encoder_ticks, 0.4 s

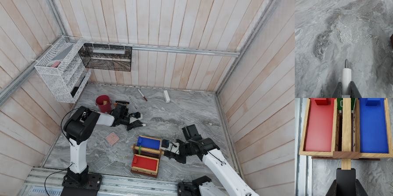R joints 23 57 41 -54 -31 -56, 146 -144 134, 5 60 -80, 100 -10 -1, 23. L joints -21 117 57 12 51 43, 354 29 42, 10 -87 -48, -99 -11 -2, 13. Camera -106 -41 880, 64 4 -77, 9 -100 2
2310,2692,2509,1430,1691,1415,23,1814,3382,2692,2179,2632,2540,13

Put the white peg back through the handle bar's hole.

2355,2707,2514,1464,1708,1466,12,1814,3382,2692,2179,2632,2540,0
